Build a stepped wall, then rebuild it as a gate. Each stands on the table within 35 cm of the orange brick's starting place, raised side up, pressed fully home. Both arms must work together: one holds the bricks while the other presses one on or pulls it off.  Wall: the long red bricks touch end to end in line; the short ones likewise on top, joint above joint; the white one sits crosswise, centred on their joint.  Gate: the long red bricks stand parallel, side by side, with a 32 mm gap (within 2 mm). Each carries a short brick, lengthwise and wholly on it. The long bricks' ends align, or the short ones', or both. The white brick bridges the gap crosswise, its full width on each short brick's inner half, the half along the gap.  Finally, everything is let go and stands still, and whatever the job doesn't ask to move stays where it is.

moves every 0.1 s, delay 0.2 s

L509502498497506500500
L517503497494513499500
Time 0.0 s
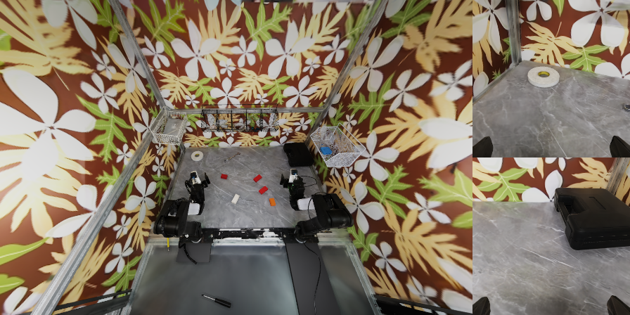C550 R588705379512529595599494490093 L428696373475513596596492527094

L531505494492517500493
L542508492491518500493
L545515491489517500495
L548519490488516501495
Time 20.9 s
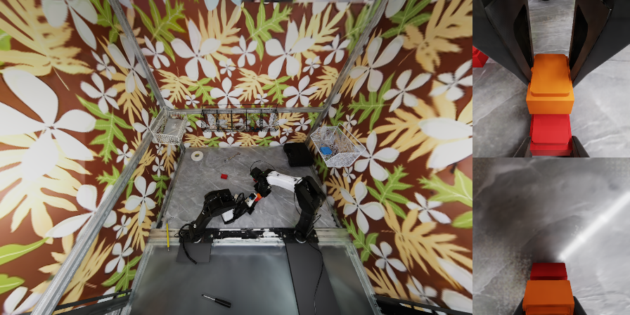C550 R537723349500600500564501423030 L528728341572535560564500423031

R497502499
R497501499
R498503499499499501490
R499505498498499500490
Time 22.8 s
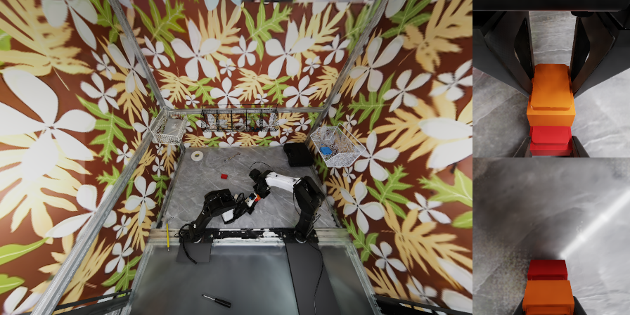C550 R535724348500600500563501423030 L528728341572535560564500423031

R503512492496500498490
R504514492495500499490
R506515492494498500490
R507517492492498501490
R508518492491498501490
R508518491492498501490
R507518490493498500490
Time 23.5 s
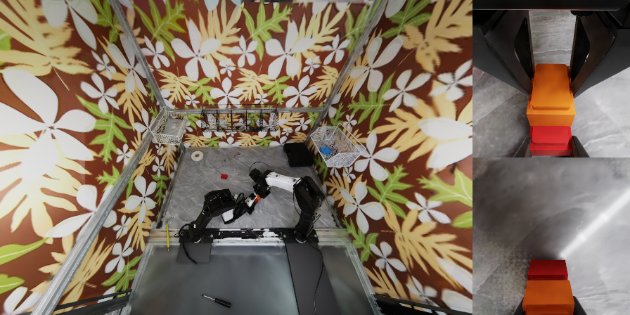C550 R535724348499600500564501423030 L528728341572535560564500423031

R507518490497498494490
R507517490501498489490
R508515491501499489490
R509514491499500491490
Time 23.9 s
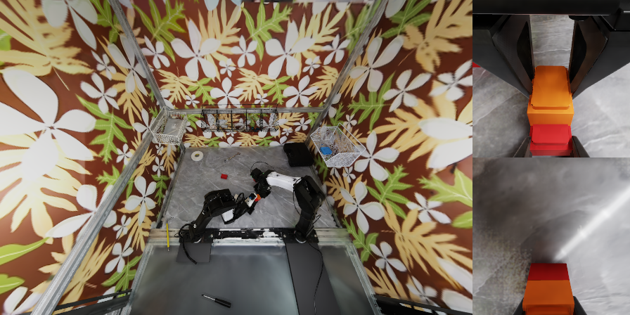C550 R535725348498600500564501423030 L528728341572535560564500423031

R508514491494500497490
R508515491490500501490
R507513491492500500490
R506512490494499498490
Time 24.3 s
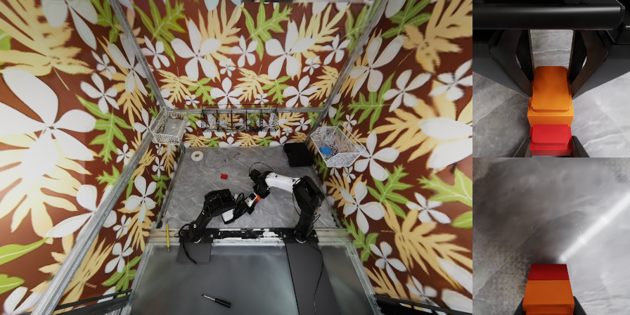C550 R535725348500600502564501423030 L528728341572535560564500423031

R504508493496499498490
R503504495497499498490
R503504495497499498490
R503504496497499498490
R503504496497499498490
R503504495497499498490
R503504495497499498490
R503504495497499498490
R503504496497499498490
R503504496497499499490
R503504496
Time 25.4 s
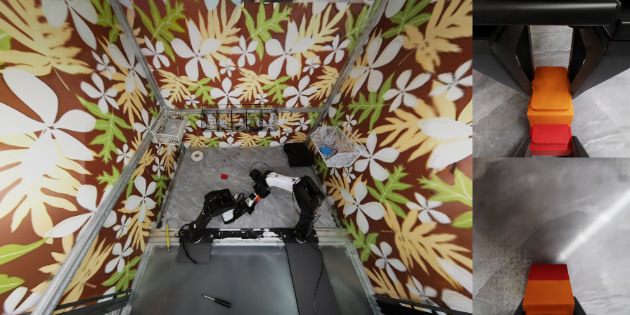C550 R535725348499600500564501423030 L528728341572535560564500423031

R503504496
R503504496
R503504496
R503504496
R503504496 L500499500500500500521
R503504495 L500499500500500500521
R503504496 L500498500500500500519
R503504496 L500497500
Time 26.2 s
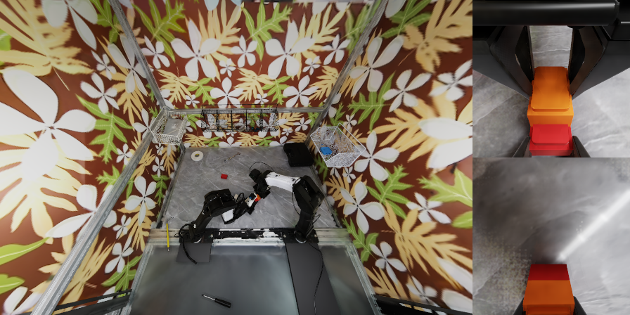C550 R535725348499600500564500423030 L528728341572535560564500423050

R503504496 L497495497
R503504496 L494494495
R505498498 L486487490
R507491500 L481480486
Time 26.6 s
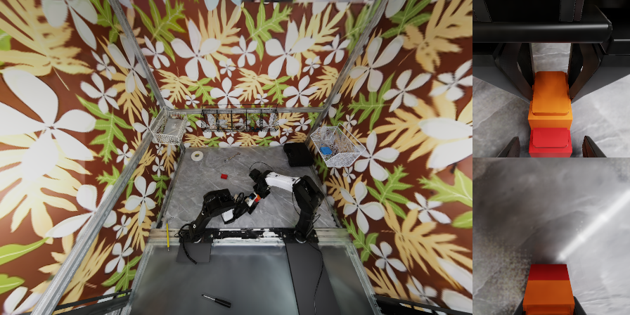C550 R535725348499600500564500423030 L528726341572535560564500423050

R515485511498494499490 L486484489
R521479521498489499490 L493493493
R518478525501489501490 L497507497
R517481532503486502490 L496513497498499504500
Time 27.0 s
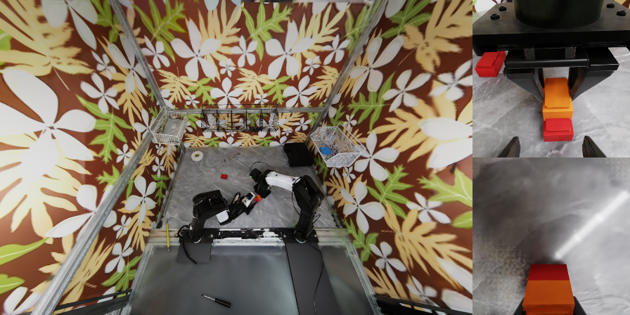C550 R539725349502600495567495426030 L524718339573531560564499423050

R518485535503483503490 L497511497498499503500
R519488538504482503490 L497511497499499503500
R518488538505479503490 L497510497499500503500
R514488532505475503490 L497509498
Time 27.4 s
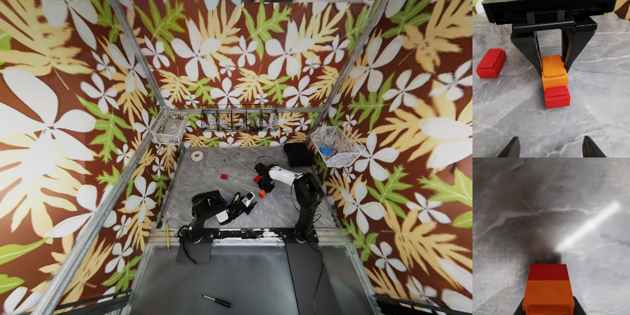C550 R545723356502600494574495433029 L524718338573533560564500423050

R506487523505458504490 L498505500
R501487517505443504490
R499487512504431504490
R498487512504426504490
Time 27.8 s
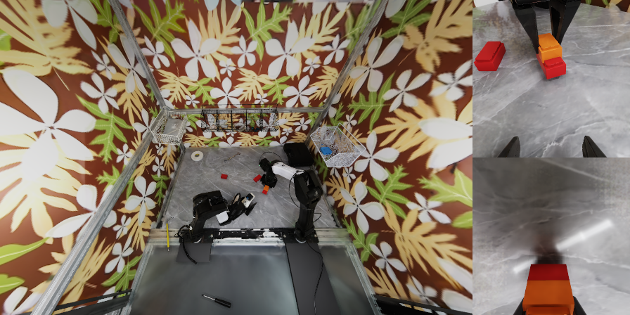C550 R550723363501600494589496455029 L523721338572535560564500423050

R498487513505423505490
R498488513505422505490
R498488512505421505490
R497488512505421505490
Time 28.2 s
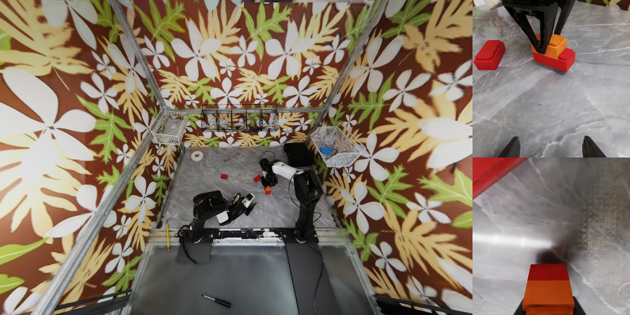C550 R550723363502600494597500522029 L523721338572535560564500423050

R498488512505421505490
R498488513505421505490
R498488512505421505490
R497488512505421505490
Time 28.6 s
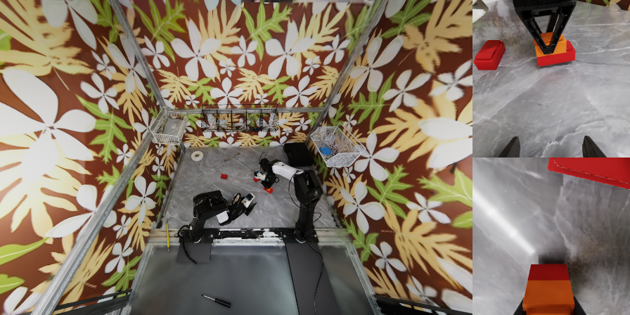C550 R550723363502600494548504588029 L523721338572535560564500423050

R497488512505421505490
R497488512505420505490
R497494512505438505490
R497501512506456504490
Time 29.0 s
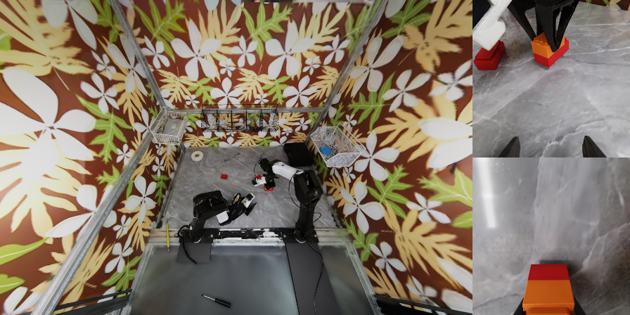C550 R550723363503600494485506599030 L523721338572535560564500423050

R497503512507470503490
R498504510507478502490
R498501509506485502490
R497498510506491502490
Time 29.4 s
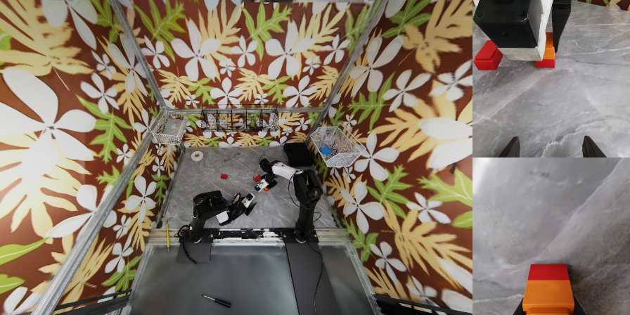C550 R550725364503600496441504581030 L523721338572535560564500423050

R497499508505495502490
R498498508505497502490
R498498508505498502524
R498498507505499502524
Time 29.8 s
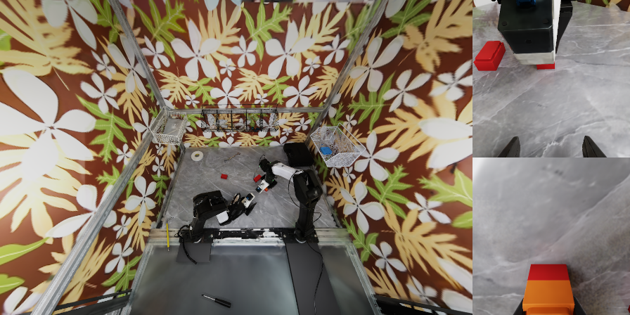C550 R550725364503600497436504577030 L523721338572535560564500423050

R498498507505499502522
R498495507504499501500
R497484507503500501500
R496476505502501502500
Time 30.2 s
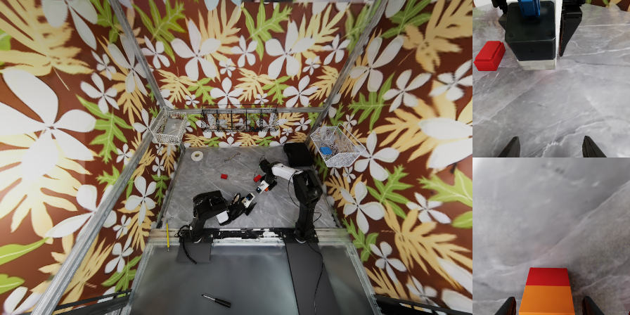C550 R550727365502600500435501576053 L523721338572535560564500423050

R492462505499506504500
R489451504496511507500
R488449501495514509500
R479458499492517510500
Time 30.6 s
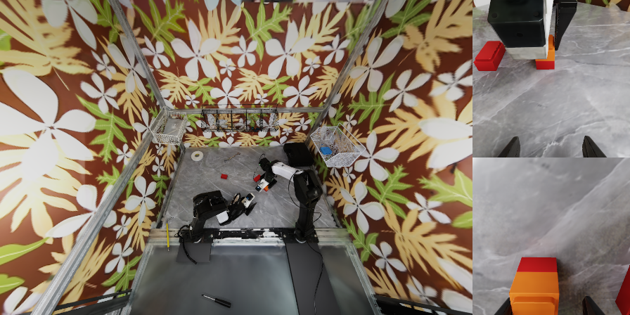C550 R548720368500600501436499577053 L523721338572535560564500423050

R470469496490519511500
R468477497490518510500
R462489498489517510500
R458497497488517510500
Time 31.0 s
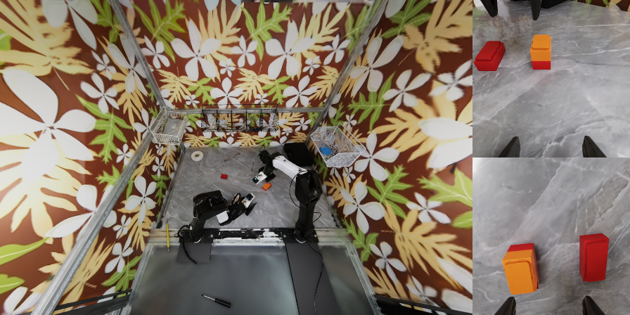C550 R542710372491600501446495584053 L523721338572535560564500423050

R453499501489517511500
R463497501491514509500
R462496502492514509500
R460495504493515510500
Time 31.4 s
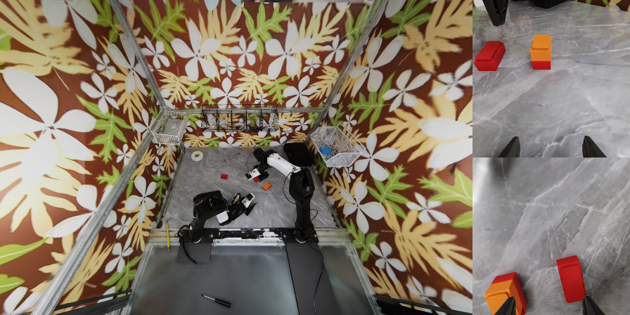C550 R528709374481598495459497591053 L523721338572535560564501423050

R453495507493517511500
R462496504494514509500
R460496506494514510500
R458495508495515511500
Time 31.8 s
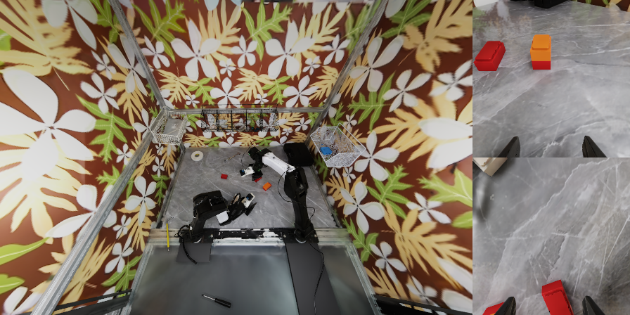C550 R519709376475597494469497595053 L523721338572535560564500423050

R450495512496516513500
R459496508496513511500
R458498508496514512500
R456499511496515512500
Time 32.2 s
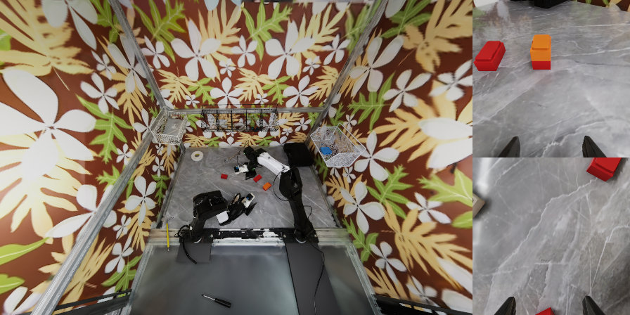C550 R507709379466594496482498598053 L523721338572535560564501423050

R450500514497517514500
R450505514498516515500
R456508511498515514500
R463509511498513513500
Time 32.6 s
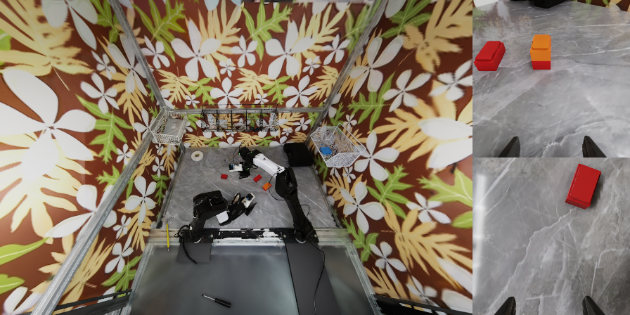C550 R498711381459591498493499600053 L523721338572535560564501423050

R470512509498512511500
R475512507498510509500
R479509504498508508500
R481506504499508509500
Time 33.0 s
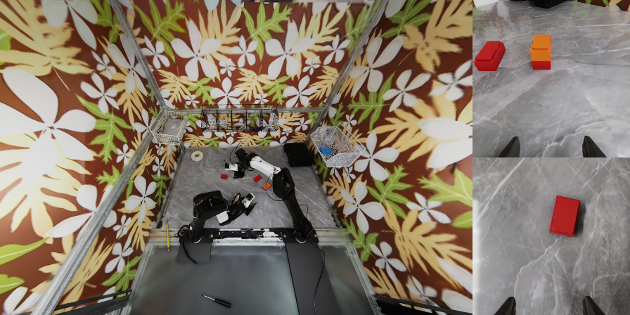C550 R488715384451587504506498600053 L523721338572535560564501423050

R483505504499508509500
R484504503499508510500
R482498505501508511500
R481494506502509512500
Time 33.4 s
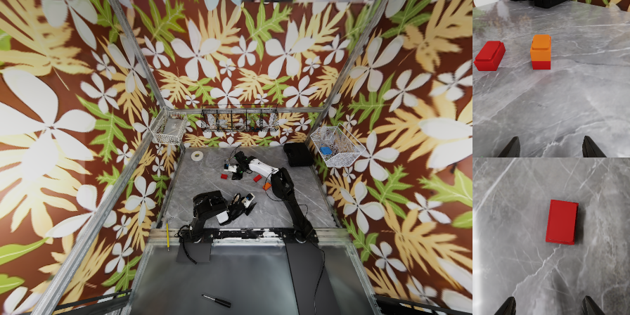C550 R486719385449586506512500599053 L523721338572535560564501423050

R481489506502508511500
R483482507503506510500
R485477507503504509500
R488478506503502508500
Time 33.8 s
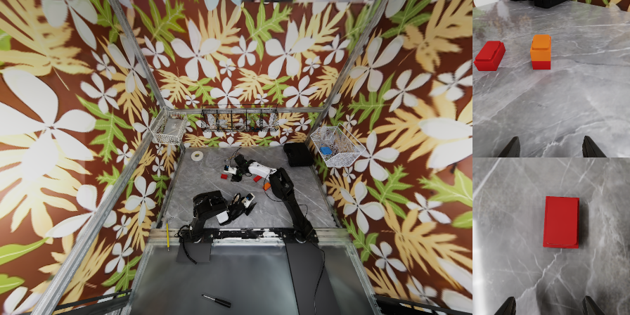C550 R485725384446584509519502598053 L523721338572535560564501423050

R490480503502501507500
R491481502502501506500
R492481502502501506500
R492482501502500505500
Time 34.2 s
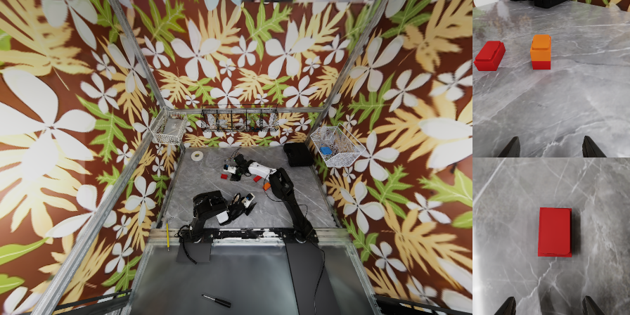C550 R483724386444582511521501598053 L523721338572535560564501423050

R493483501502500504500
R495487501501500503500
R497493501
R499497501
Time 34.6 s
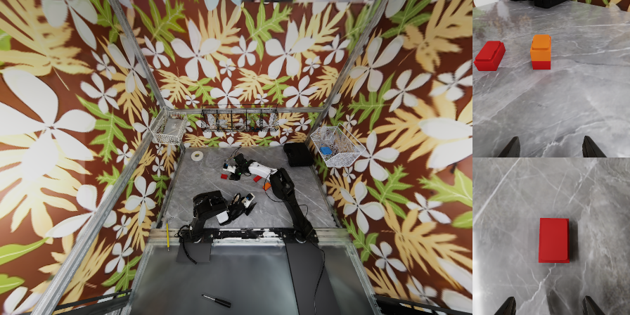C550 R482720386442580512522501598053 L523721338572535560564501423050

hold
hold
R500499502
hold
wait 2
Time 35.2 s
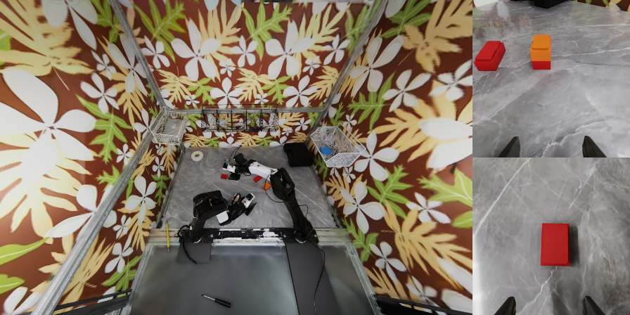C550 R481719386441579512522501598053 L523721338572535560564501423050

R501502500
R502503500
R502503500
R493508503
R485513506
R478519509
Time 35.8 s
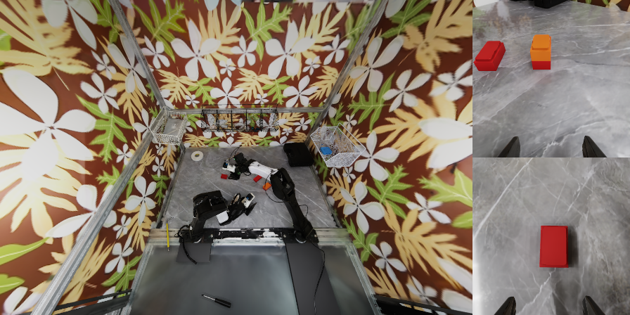C550 R481718386440579513522501598053 L523721338572535560564501423050

R477532505498501498500
R486539499496501495500
R492541497495501495500
R494536500496502495500
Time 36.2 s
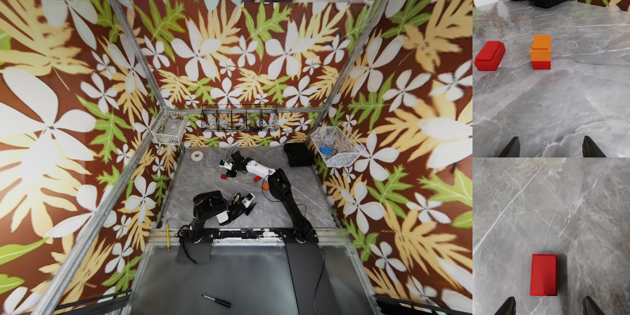C550 R473717390437576515521498598053 L523721338572535560564501423050

R496530502498502496500
R496530500498502496500
R497531498498501496500
R495531499498501497500
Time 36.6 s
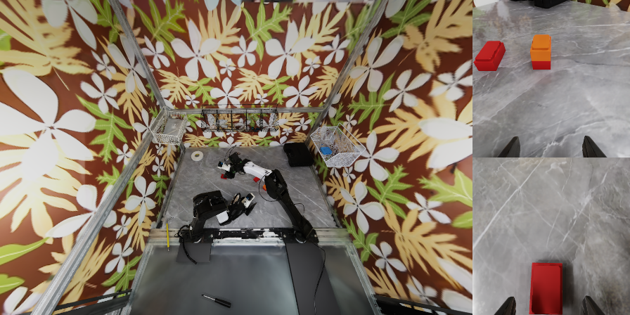C550 R471721390438577514521499598053 L523721338572535560564501423050

R495531500498501497500
R496530501498501497500
R496528501499501497500
R497526500499501497500
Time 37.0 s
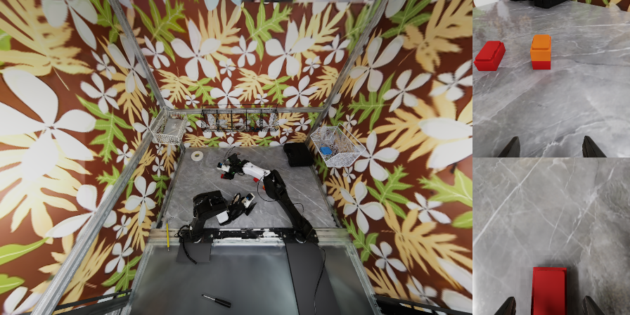C550 R470723390438578513521500598053 L523721338572535560564501423050

R498526499499501497500
R498525499499501497500
R499524500499501497500
R500523500499501497500
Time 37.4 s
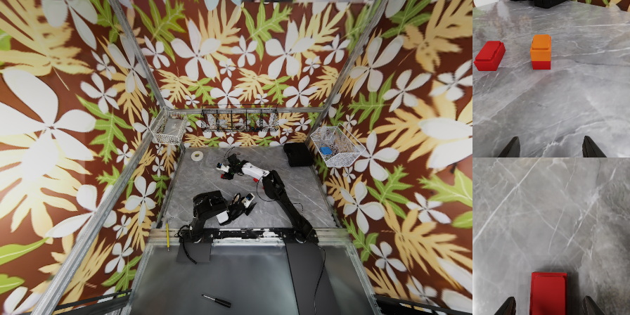C550 R469724390438578513521500598053 L523721338572535560564501423050

R500523500499501497500
R500523499499501497500
R501521499499501497500
R500513499
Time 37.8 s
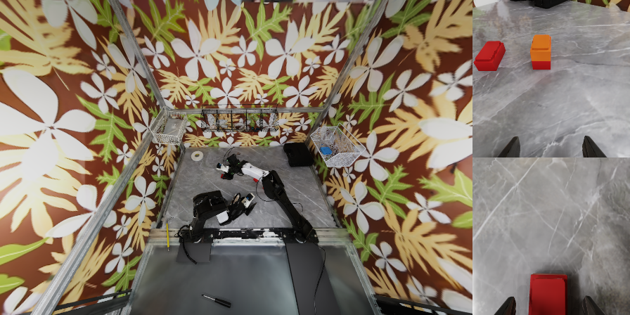C550 R468726390439578514521500598053 L523721338572535560564500423050

R500504500
hold
R501502500
R501502500
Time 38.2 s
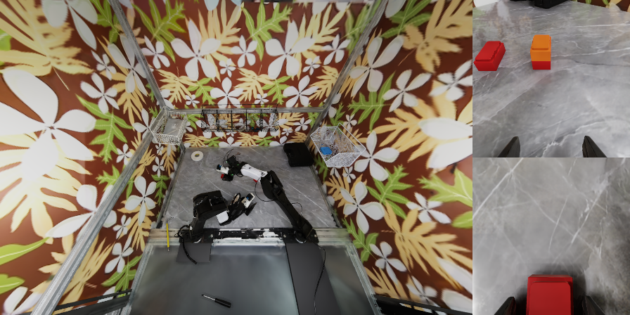C550 R468730390441579514522500598053 L523721338572535560564500423050

R501502499
R501502499
R501502499
R501502499
R501502499
R501502499
R501502499
R501502499
R501502499
R501502499
R501502499
R501502499
R501502499
R501502499
R501502499499500500460
R501502499499500500460
R501502499499500500464
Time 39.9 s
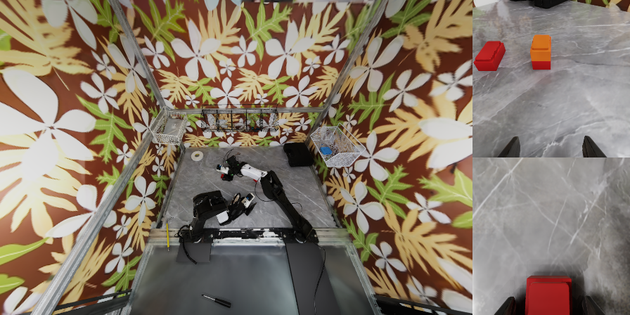C550 R468730390440579514522500598044 L523721338572535560564500423051

R501502499499500499470
R501502499499500499470
R501502500499500499470
R501501500
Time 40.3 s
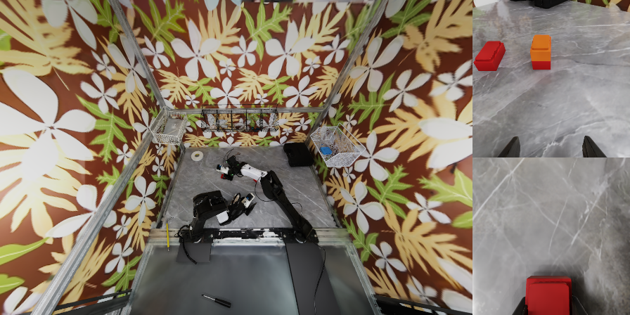C550 R468730390440579514522500598031 L523721338572535560564500423051

hold
R501501500
hold
R502494500
R503488499
R505473500500503500490
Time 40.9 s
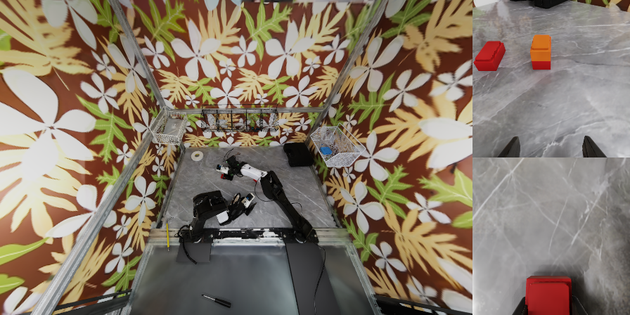C550 R468730390440579513522500598031 L523721338572535560564500423051

R506459500500506500490
R506454501501507501490
R512443502502514501490
R515432505504520503490
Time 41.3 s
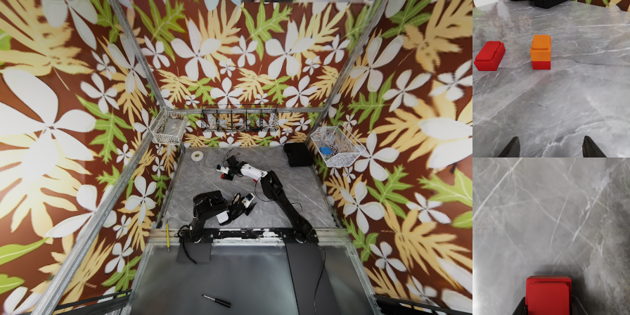C550 R469730389442581512524502597030 L523721338572535560564500423051

R525432507507524504490
R531435510509526506490
R524446512510521507490
R526455516510521508490
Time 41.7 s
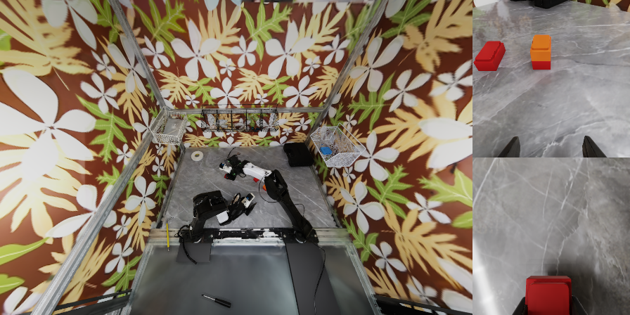C550 R479723386452585519543504590030 L523721338572535560564500423051

R530460518511522508490
R531462517510521508490
R532456519512522508490
R531452521513522509490
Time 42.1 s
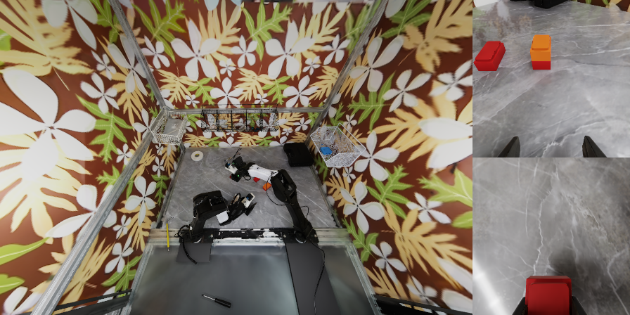C550 R489723384457587526557503582030 L523721338572535560564500423051

R527454518513520509490
R531456518513521509490
R534459518513522508490
R531461516512520507490
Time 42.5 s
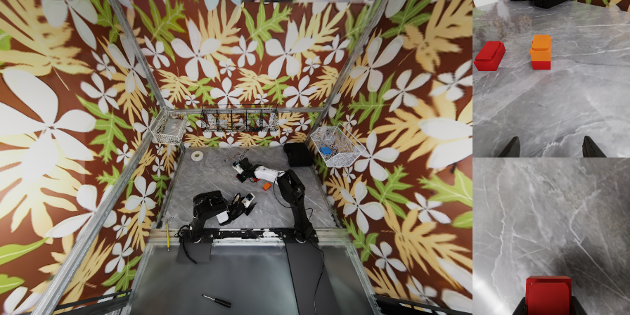C550 R501721385463586535571502570030 L523721338572535560564500423051

R533460517512521507490
R535460516512522507490
R533462514512520507490
R536463515512521506490
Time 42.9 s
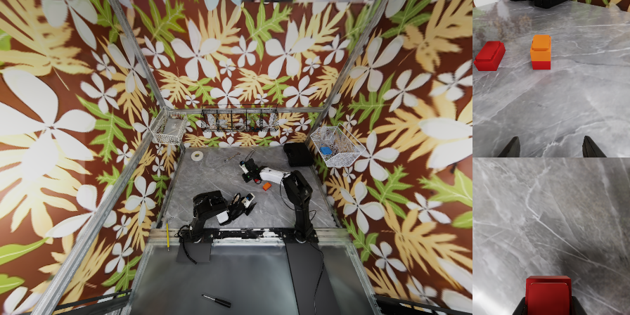C550 R512720385471586542583500556030 L523721338572535560564500423051

R537464515512522506490
R534465514512520506490
R537466513512521505490 L500494501499500501500
R539466513512523505490 L501488503498500502500
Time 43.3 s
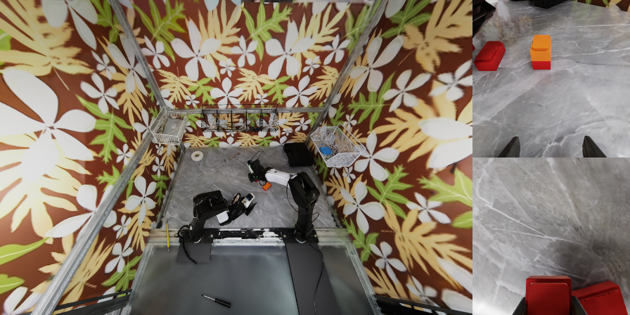C550 R525719385481586547592499539030 L523721338572535560564500423051

R535467513512521505490 L501486503498500502500
R539468513512522504490 L502478512496500503500
R542469511512522504490 L500479519494500506500
R538470510511520503490 L499483520493500508500
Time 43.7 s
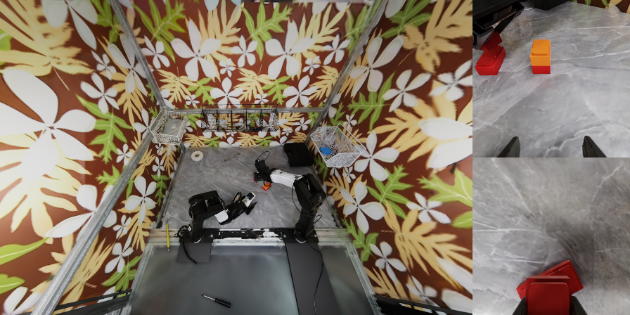C550 R536718385491585551598498521030 L524718338572536560564501423051

R539470510511521503490 L499493524492501509500
R540470510511521503490 L499506528490502512500
R539473507510520502490 L498512529490502512500
R543474506510521502490 L500513531491503512500
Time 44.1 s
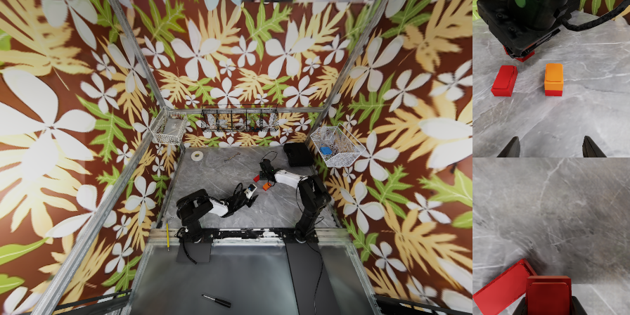C550 R548717386501584554600497502030 L525709348569539560566499425051

R543474505510521501490 L501517531490504512500
R541475505510520501490 L501518529490504512500
R542478505510521501490 L501519531490504512500
R542481505510522500490 L501521531490504512500
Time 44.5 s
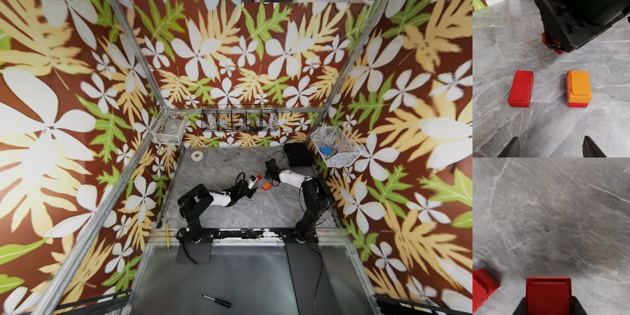C550 R560717386511584553599497483030 L526709361565549558567499425051

R537483504510520500490 L501522525491504511500
R532494504510523500490 L498523518490504511505
R528506504509525500490 L498522511490504512505
R520505506509520499490 L498516505491503509500
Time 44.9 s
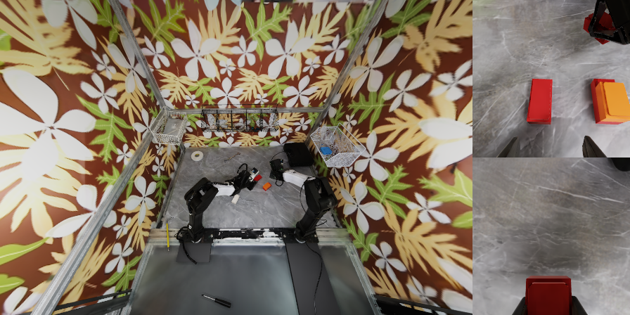C550 R573718385523584550593497463031 L527713374561559553566500425052

R517506506508522499490 L497512501494502506500
R515502507509525499490 L495510496495502505500
R511501509510521499490 L496509496496502503500
R508502511510514499490 L497506497497501502500
